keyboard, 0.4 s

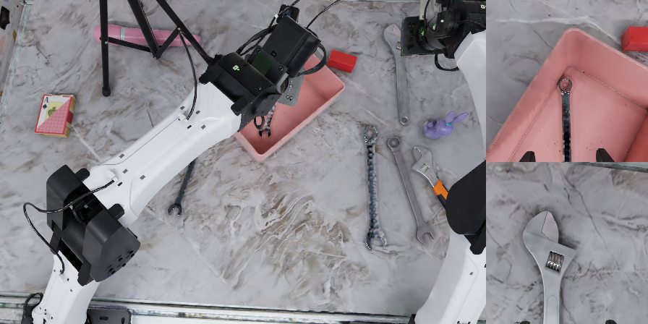R 347 628 429, 18 85 50, 98 -18 -4, 44. L 57 603 336, 20 79 57, 95 -2 -30, 41. Camera 732, -1 96 26, 100 1 0

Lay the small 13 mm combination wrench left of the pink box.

L> d10 f34 w14 k2 q1 j2
